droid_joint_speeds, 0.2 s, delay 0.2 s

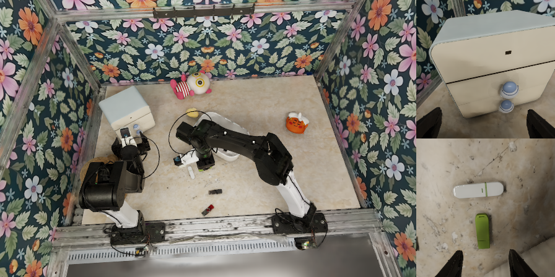R joints 54 126 107 -68 0 -48, 256 47 58, -1 2 -100, 98 22 0, 47. L joints -1 93 14 65 -18 -1, 371 351 101, 93 29 -23, 28 -96 -8, 92. Camera -151 41 994, 49 -2 -87, -6 -100 -1

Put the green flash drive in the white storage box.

[0.01, 0.01, 0.02, -0.01, 0.00, 0.00, 0.48, 0.00, 0.00, 0.00, 0.00, 0.00, 0.00, 0.00]
